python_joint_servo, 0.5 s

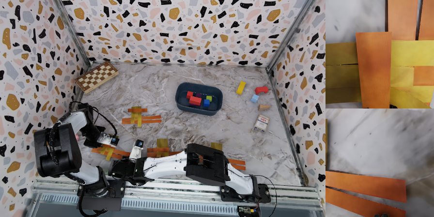R joints 85 130 89 -21 29 91, 125 203 16, 52 36 -77, -9 -88 -47, 0. L joints 16 87 42 -49 5 117, 203 345 21, -3 -10 -99, -98 21 1, 16. Camera -143 18 893, 54 3 -84, 3 -100 -2
right.servo_j([1.490, 2.270, 1.548, -0.360, 0.508, 1.593])
right.gripper.move(0.000)
left.servo_j([0.276, 1.521, 0.736, -0.854, 0.084, 2.045])
left.gripper.move(0.016)

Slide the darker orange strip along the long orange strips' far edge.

right.servo_j([1.483, 2.288, 1.548, -0.372, 0.498, 1.597])
left.servo_j([0.276, 1.520, 0.736, -0.847, 0.085, 2.043])
left.gripper.move(0.031)
